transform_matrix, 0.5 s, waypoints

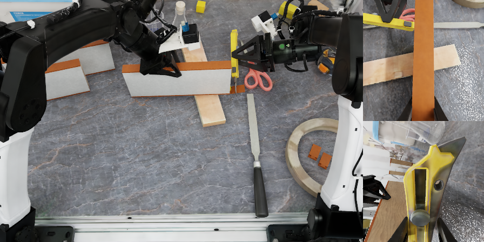R 454 -176 69, 12 93 -35, 23 -37 -90, 36. L 380 -12 111, -1 -63 -78, -100 3 -1, 22. Camera -119 -8 727, 50 -2 -87, -1 -100 2
right matrix: 0.965 0.234 0.122 0.454 -0.029 -0.367 0.930 -0.176 0.262 -0.900 -0.347 0.069; gripper: 0.036
left matrix: -0.032 -0.999 -0.008 0.380 -0.776 0.030 -0.630 -0.012 0.629 -0.014 -0.777 0.111; gripper: 0.022

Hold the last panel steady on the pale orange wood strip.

right matrix: 0.951 0.284 0.123 0.454 -0.028 -0.318 0.948 -0.171 0.308 -0.905 -0.294 0.090; gripper: 0.000
left matrix: 0.017 -0.999 -0.048 0.371 -0.822 0.014 -0.570 0.000 0.570 0.049 -0.820 0.085; gripper: 0.000
